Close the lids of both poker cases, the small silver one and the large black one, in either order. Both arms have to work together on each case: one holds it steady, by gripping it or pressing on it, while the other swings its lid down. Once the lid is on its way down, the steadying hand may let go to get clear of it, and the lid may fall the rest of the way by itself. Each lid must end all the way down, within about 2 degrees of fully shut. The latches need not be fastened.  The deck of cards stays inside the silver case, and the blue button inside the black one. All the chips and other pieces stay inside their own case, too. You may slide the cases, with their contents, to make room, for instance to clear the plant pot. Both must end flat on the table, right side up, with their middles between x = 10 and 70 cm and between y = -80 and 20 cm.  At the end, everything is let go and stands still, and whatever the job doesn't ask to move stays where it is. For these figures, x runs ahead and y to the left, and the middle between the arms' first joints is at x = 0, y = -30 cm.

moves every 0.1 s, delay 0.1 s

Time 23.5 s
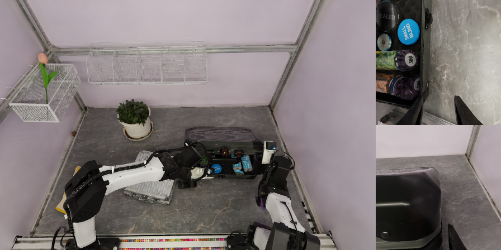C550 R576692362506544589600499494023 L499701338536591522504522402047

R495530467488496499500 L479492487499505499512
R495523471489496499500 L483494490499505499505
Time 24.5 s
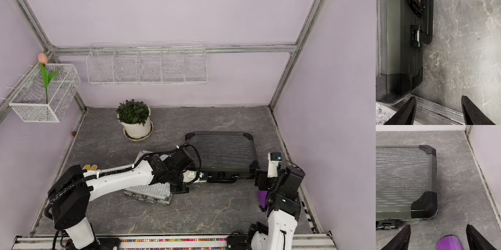C550 R576687344506560580600496496069 L494699335537590521502521402059

R494505495497497502500 L498500497
R495503497498497501500 L499502498
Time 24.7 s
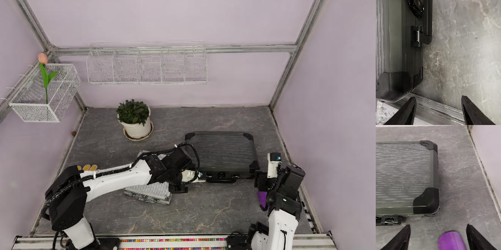C550 R575689343505562578600497496069 L494699335538590519500521402059

R496501499
R496500499
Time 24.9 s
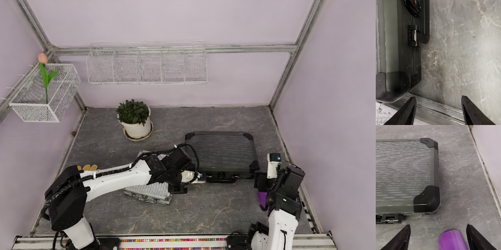C550 R575689343504563578600498496069 L494699335538591518499520402059

R497499500
R498498500
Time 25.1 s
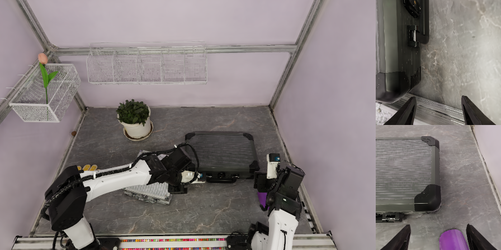C550 R575689343503563577600498498069 L494699335538591518499520402059

R499498501
R500498501
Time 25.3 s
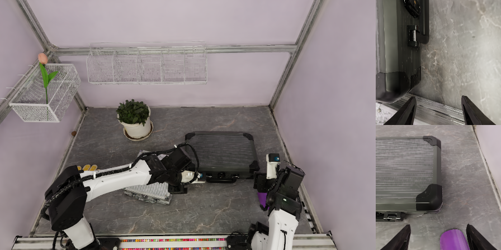C550 R574689343502563578600498499069 L494699335538591518499520402059

hold
hold
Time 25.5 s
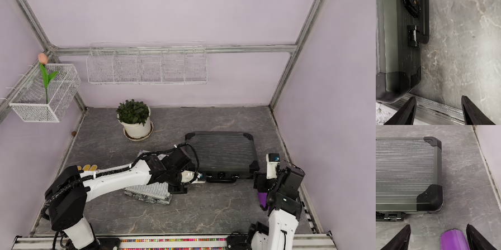C550 R574689343502563578600498499069 L494699335538591518499520402059

hold
hold
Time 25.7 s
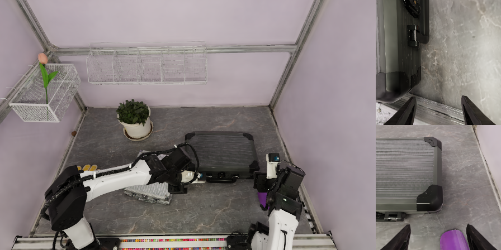C550 R574689343502563578600498499069 L494699335538591518499520402059

hold
hold
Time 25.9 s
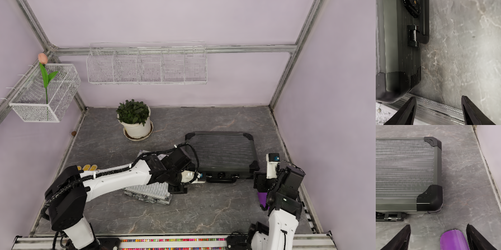C550 R574689343502563578600498499069 L494699335538591518499520402059

hold
hold
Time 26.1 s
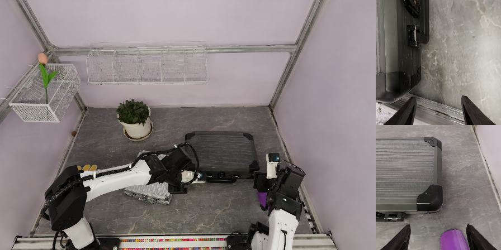C550 R574689343502563578600498499069 L494699335538591518499520402059

hold
hold
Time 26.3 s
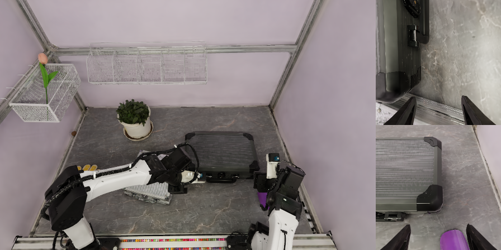C550 R574689343502563578600498499069 L494699335538591518499520402059

hold
hold
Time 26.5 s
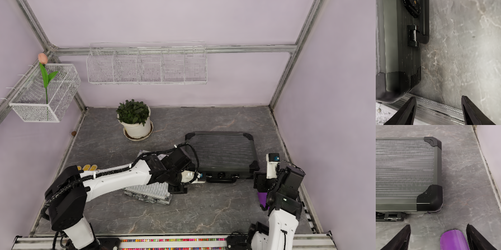C550 R574689343502563578600498499069 L494699335538591518499520402059

done
